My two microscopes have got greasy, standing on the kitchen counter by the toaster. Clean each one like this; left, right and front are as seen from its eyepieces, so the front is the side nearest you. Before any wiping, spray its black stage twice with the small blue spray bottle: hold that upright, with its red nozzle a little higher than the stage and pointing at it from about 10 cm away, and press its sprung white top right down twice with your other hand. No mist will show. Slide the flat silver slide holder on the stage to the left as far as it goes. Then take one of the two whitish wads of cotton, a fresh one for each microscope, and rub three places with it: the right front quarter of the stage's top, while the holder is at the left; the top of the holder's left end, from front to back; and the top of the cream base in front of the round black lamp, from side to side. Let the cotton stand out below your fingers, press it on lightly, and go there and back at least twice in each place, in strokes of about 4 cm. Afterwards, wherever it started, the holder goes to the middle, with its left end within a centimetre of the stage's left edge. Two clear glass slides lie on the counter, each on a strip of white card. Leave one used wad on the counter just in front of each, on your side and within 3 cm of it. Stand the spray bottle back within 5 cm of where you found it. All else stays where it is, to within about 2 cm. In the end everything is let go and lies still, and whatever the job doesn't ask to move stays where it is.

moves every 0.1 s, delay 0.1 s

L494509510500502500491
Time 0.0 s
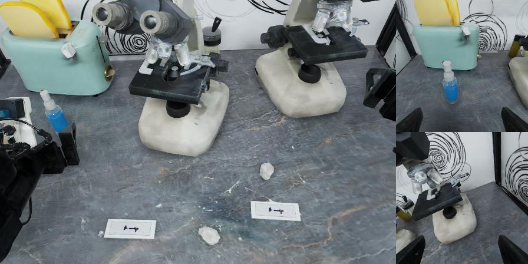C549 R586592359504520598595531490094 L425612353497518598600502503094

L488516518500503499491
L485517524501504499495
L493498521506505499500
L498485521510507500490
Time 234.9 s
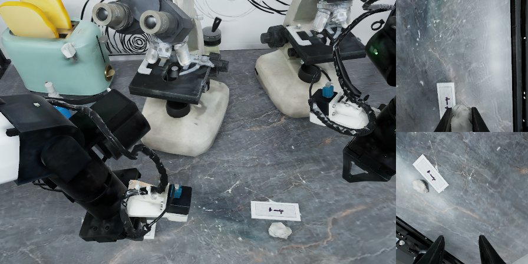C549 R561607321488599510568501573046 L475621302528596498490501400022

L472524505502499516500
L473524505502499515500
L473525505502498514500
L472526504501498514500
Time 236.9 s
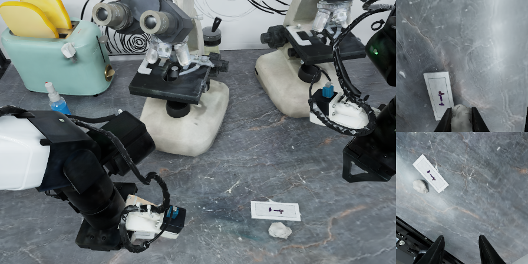C549 R561607321488599510568501573046 L468631303512599499487500401022

L501505499
L502511499
L502516498
L503519500
L505512502
L507506503502500497500
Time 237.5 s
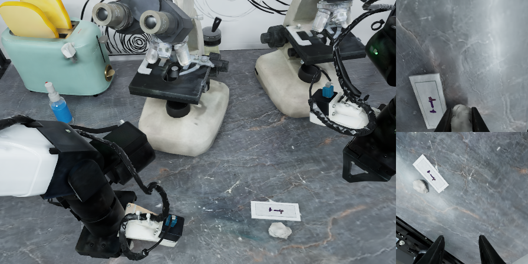C549 R561607321488599510568501573046 L466636302510599497487498401022

L507501504502500497514
L506500503501500498510
L504500501501500498506
L504500501
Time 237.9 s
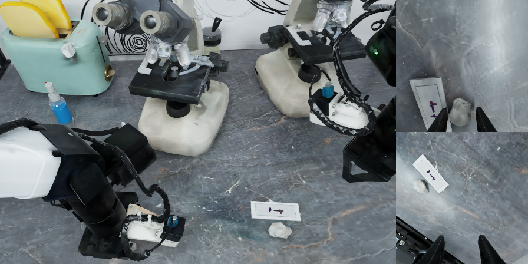C549 R561607321488599510568501573046 L467637302511599498487499401033

L504500501
L503500500
hold
L501486499
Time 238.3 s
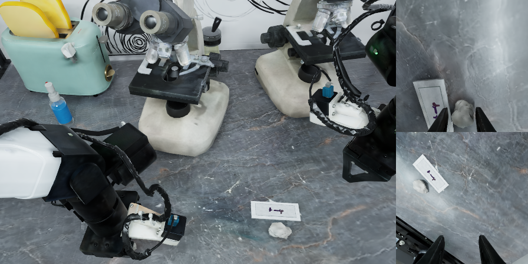C549 R561607321488599510568501573046 L468637303512599499487501401032

L500473499
L501459499500500500513
L502449501500500499513
L501461499500500499508
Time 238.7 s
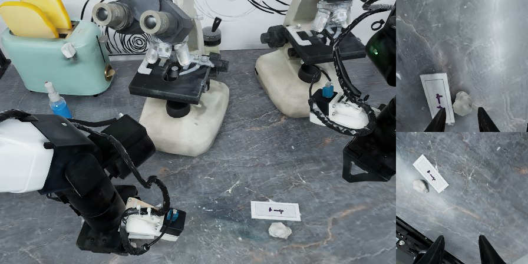C549 R561607321488599510568501573046 L468630304513599499487501401041

L497478495
L495491493497500502500
L497494495
L500493498
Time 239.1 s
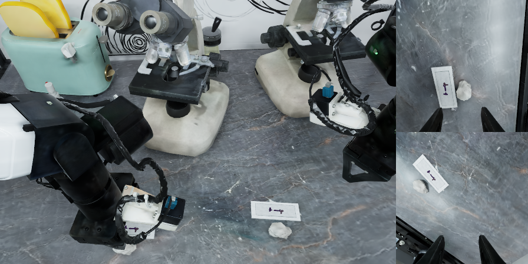C549 R561607321488599510568501573046 L468624303512599499487500401045

L502493500
L503493501
L503495501
L502497500
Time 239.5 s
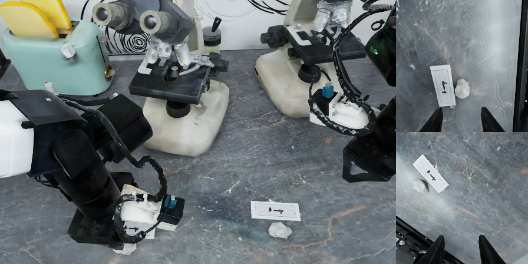C549 R561607321488599510568501573046 L468623303512599498487500401045

hold
hold
hold
hold
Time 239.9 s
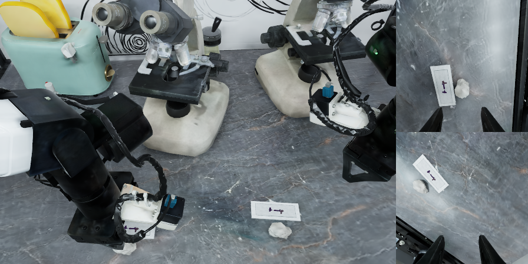C549 R561607321488599510568501573046 L468623303512599498487499401045

hold
hold
hold
hold
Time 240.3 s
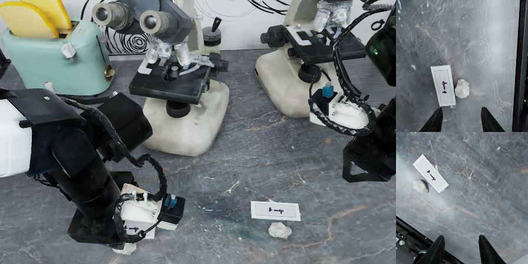C549 R561607321488599510568501573046 L468623303512599498487500401045

hold
hold
hold
hold
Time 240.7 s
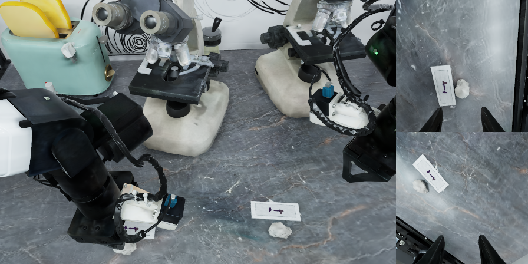C549 R561607321488599510568501573046 L468623303512599498487500401045

hold
hold
hold
hold
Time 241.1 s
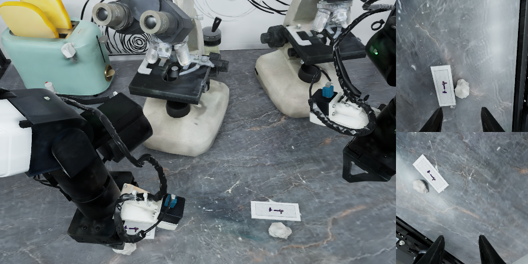C549 R561607321488599510568501573046 L468623303512599498487500401045

done
